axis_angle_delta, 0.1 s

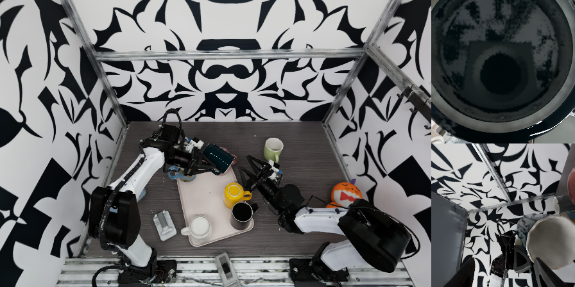R 301 -47 247, 76 62 21, 0 33 -94, 68. L 300 76 227, -6 -91 -40, 8 -41 91, 15. Camera -119 64 893, 62 -1 -78, -1 -100 0

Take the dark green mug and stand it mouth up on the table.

right position: -0.2 0.2 0.0; rotation: -0.51 -0.65 0.57 1.4; gripper: 6.8
left position: 0.1 -0.6 2.1; rotation: -0.66 -0.70 -0.27 5.8; gripper: 0.0
